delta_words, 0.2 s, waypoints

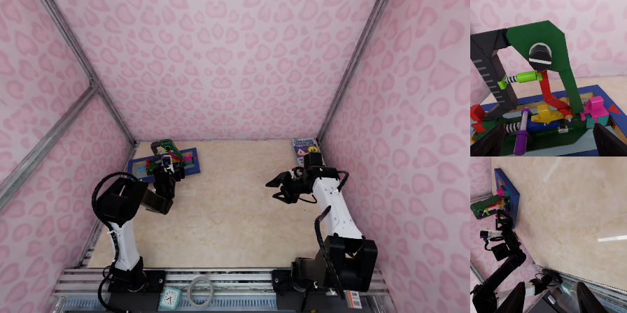R 133 677 392, -70 67 25, 51 71 -48, 53. L -340 775 601, -18 11 98, 98 15 16, 92. Camera 884, -1 77 64, 100 2 0

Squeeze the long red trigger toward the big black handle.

R right 0 tipaway 0 open 1 L right 39 up 5 away 2 tipnear 3 cw 6 tipleft 5 open 1
